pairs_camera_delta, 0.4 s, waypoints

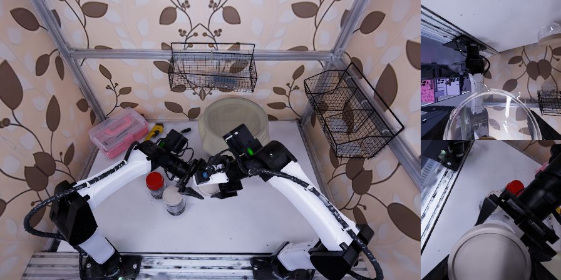R 2 131 657, -63 43 64, -26 -90 35, 77. L -15 159 729, 80 57 18, 44 -76 47, 80. Camera 895, 0 -64 -77

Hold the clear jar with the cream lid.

R: position x=-3 y=+0 z=+6 rotation rx=+0.0 ry=+1.0 rz=+0.1 grip=-11 | L: position x=-8 y=+7 z=-11 rotation rx=-4.5 ry=-0.3 rz=+0.7 grip=-22
